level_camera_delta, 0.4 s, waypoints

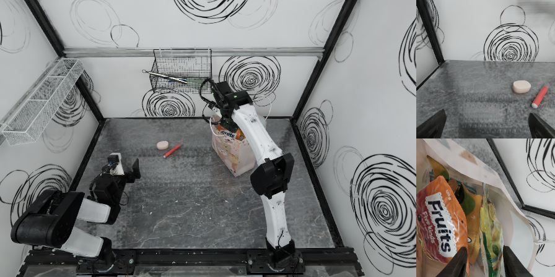R 119 621 599, 27 83 49, 56 -55 63, 40. L -355 745 483, -3 14 99, 100 0 3, 93. Camera 879, 0 77 64, 100 0 0

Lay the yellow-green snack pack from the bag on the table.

R507505500497501497489
